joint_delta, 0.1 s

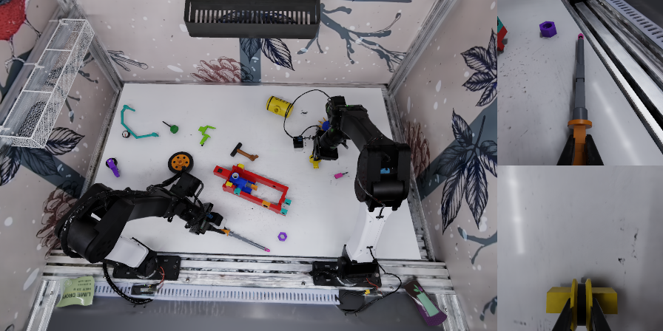R joints 5 118 89 -62 -12 -86, 382 -234 43, -1 23 -97, 100 1 -1, 15. L joints -29 88 24 -12 57 75, 118 79 20, -29 -78 -55, -93 36 -3, 10. Camera -100 -22 908, 45 3 -89, 4 -100 -1

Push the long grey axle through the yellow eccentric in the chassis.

R528451509465499552485 L471323483470478353490
